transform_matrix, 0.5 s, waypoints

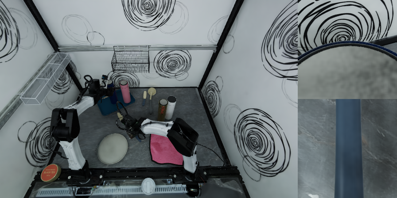R 261 40 69, 34 24 -91, 60 -80 2, 21. L 569 224 192, 84 -29 -46, -32 -95 0, 64. Camera -133 -56 881, 65 -2 -76, -2 -100 0
right matrix: 0.721 0.601 0.345 0.261 0.553 -0.799 0.236 0.040 0.417 0.021 -0.909 0.069; gripper: 0.021
left matrix: 0.439 -0.324 0.838 0.569 -0.147 -0.946 -0.289 0.224 0.887 0.004 -0.463 0.192; gripper: 0.064

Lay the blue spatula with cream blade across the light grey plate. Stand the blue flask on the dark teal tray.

right matrix: 0.557 0.782 0.279 0.192 0.698 -0.623 0.353 0.087 0.450 -0.002 -0.893 0.083; gripper: 0.000
left matrix: 0.408 -0.253 0.877 0.609 -0.112 -0.967 -0.227 0.244 0.906 -0.006 -0.423 0.169; gripper: 0.024
